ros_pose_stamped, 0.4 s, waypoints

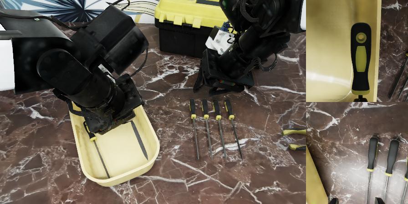R 324 -114 112, 16 37 -92, 7 -93 -36, 38. L 249 52 114, 32 -23 -92, 38 -86 35, 3. Camera -9 -10 481, 63 3 -78, 3 -100 -1
right_pose: {position: {x: 0.3243, y: -0.1138, z: 0.1123}, orientation: {x: -0.978, y: -0.020, z: -0.083, w: 0.188}}
right_gripper: {position: 0.0376}
left_pose: {position: {x: 0.2487, y: 0.0522, z: 0.1136}, orientation: {x: 0.954, y: 0.222, z: 0.133, w: 0.152}}
left_gripper: {position: 0.0033}

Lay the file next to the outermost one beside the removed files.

right_pose: {position: {x: 0.3129, y: -0.0591, z: 0.1523}, orientation: {x: -0.946, y: -0.036, z: -0.089, w: 0.308}}
left_pose: {position: {x: 0.2560, y: 0.0004, z: 0.1336}, orientation: {x: 0.924, y: 0.160, z: 0.145, w: 0.315}}
left_gripper: {position: 0.0000}
